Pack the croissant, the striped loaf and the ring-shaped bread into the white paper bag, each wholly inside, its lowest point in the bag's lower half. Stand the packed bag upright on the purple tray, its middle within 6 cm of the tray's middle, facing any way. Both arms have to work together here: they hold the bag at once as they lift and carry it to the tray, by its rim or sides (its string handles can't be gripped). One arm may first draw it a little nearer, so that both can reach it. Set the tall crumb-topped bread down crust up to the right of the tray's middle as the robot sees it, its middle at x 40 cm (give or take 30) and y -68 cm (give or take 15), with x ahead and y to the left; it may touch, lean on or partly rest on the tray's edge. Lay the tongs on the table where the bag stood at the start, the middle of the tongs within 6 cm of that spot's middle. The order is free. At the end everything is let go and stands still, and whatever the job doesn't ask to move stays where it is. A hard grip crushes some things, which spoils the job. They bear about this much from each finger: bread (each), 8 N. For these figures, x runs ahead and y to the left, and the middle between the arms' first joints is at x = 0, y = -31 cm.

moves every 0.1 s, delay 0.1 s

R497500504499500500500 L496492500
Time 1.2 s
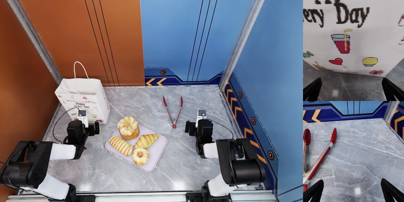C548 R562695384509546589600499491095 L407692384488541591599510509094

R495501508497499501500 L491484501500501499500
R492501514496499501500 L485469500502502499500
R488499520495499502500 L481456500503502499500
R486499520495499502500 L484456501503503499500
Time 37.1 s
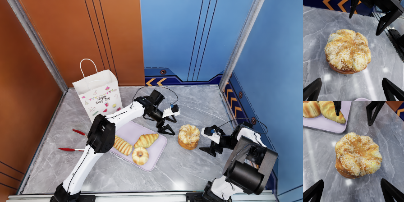C548 R562690353433561542537480591094 L528688371579553470481474405094

R508492484485516500500 L451463531500487505500
R509496488488513500500 L459471524500489505500
R508499486487513500500 L457473522500489505500
R506502485486514501500 L456473521500489505500
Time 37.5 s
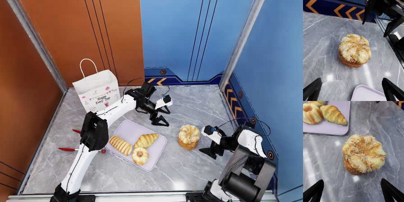C548 R561686348436565540545490589094 L520678379583550476487476404094

R505500483486515500500 L452468523500488505500
R506500487489513499500 L455473521500488505500
R505501491490513498500 L454473520500488505500
R502502493490512497500 L453473518500488505500
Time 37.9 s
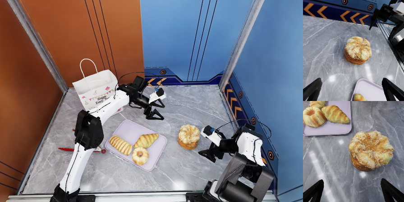C548 R560685344438569538552499585094 L512670384586548481491478403094

R500502493489512495500 L449471517499487505500
R502501496492510495500 L454478515498488506500
R502501501494511494500 L452478514498488506500
R500501505495511494500 L451479512498488505500
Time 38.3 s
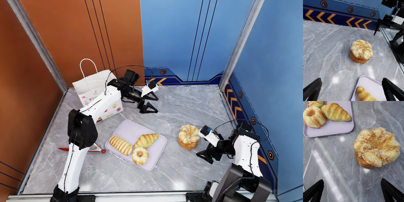C548 R557684341442574536557504582094 L504662388588546487496481402094

R497499508497511492500 L448475512498487505500
R502498511499511493500 L453478510498488505500
R503496514502512493500 L451476509499488505460
R502495516503513494500 L451477507498488505460
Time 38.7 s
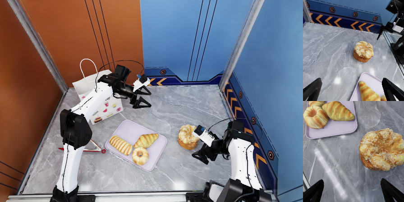C548 R552683339446578533559506581094 L495654392590543493501482402085

R497492518505513493500 L447476507498487505478
R502492518506512494500 L453480506498488505500
R502489519507514496500 L451478503498487505500
R500487520508515498500 L451477501498488504500
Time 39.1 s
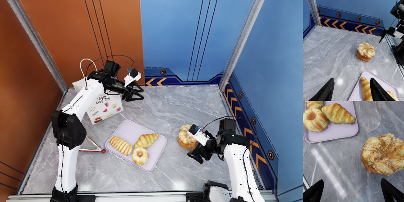C548 R547681340451579536561502579094 L486647395591541500507484401055

R495484521510515499500 L447475500498487504500
R499485521510513499500 L453482500497488505500
R499483523509515501500 L452483499497487505500
R496481524509516503500 L452482496497487505500
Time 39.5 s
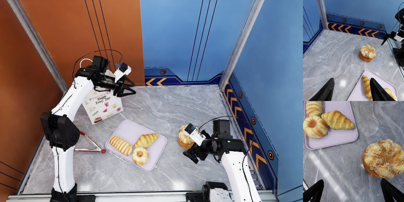C548 R542678340453578541565499576094 L476639396592538506512487402055

R490477523511515504500 L447478495497486504500
R496479523511514503500 L454484495497487504500
R496482526508517504500 L452486495496487505500
R492486529504518505500 L451490495496486505500
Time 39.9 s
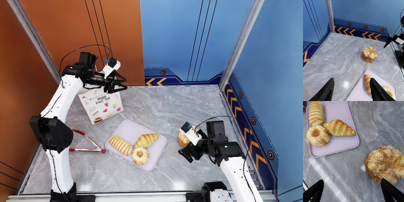C548 R537675340453575546569499573094 L467631396592536514518491402055

R491486529504517505500 L453493496495487505500
R486492533501520503500 L446495500496485507500
R482495538498523501500 L443499501497484508500
R485492537501520501500 L454502500496486508500
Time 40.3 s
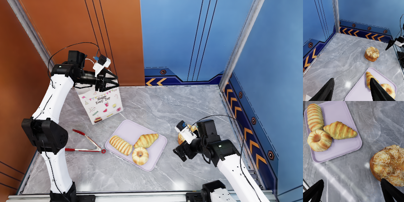C548 R531677340455579542573505568094 L457628396591535520525492403055

R484490540504523501500 L452506501496485509500
R480489539506525501500 L450510502496485511500
R468490539506524500500 L442514505496483513500
R474489539507523502500 L447514504496484512500
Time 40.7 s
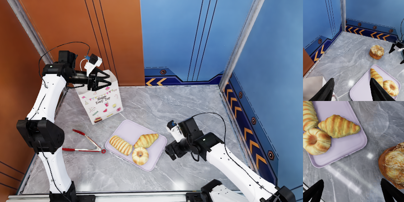C548 R523683341465587536580507560094 L447628399589536527532494405055

R474490537510524502500 L446516503495484513500
R471491533512524503500 L446518502494484513500
R462493531513523503500 L440520503494483514500
R468491532513521505500 L446520502493484513500
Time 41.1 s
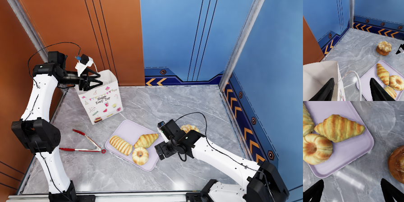C548 R514688342476590536586503551094 L435629401585539536540498408055

R468490531514522506500 L448522501492485513500
R464489528516522507500 L450525499491486512500
R470487528515518507500 L458524498490487511500
R466490522516517508500 L465524498489488509500
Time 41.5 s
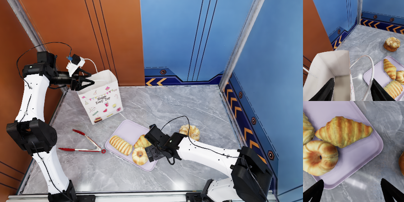C548 R504692340483590540590497543094 L425629402580542543546503411055

R466491520517518509500 L474523497489490508500
R461492518517518510500 L478522496489491507500
R462493516516517510500 L480522496489491507500
R468489519516517511500 L480522496489491507500
